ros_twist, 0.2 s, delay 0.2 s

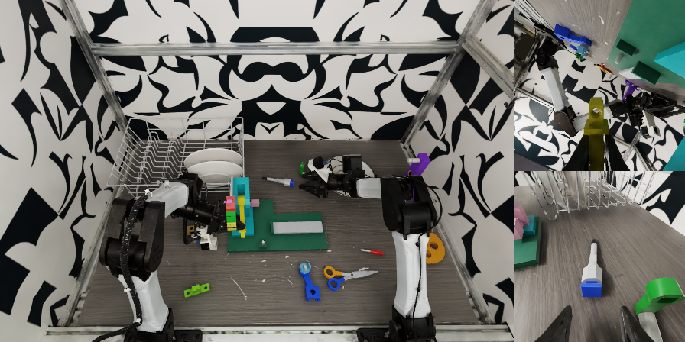R 511 -114 36, 30 89 -36, 95 -32 0, 45. L 289 107 126, -15 -93 -33, 87 3 -49, 12. Camera -125 73 887, 63 -2 -78, -1 -100 1

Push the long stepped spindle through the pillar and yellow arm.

right_twist: {linear: {x: 0.017, y: 0.062, z: -0.024}, angular: {x: 0.00, y: 0.00, z: 0.00}}
right_gripper: {position: 0.046}
left_twist: {linear: {x: 0.000, y: 0.000, z: 0.000}, angular: {x: 0.00, y: 0.00, z: 0.00}}
left_gripper: {position: 0.000}
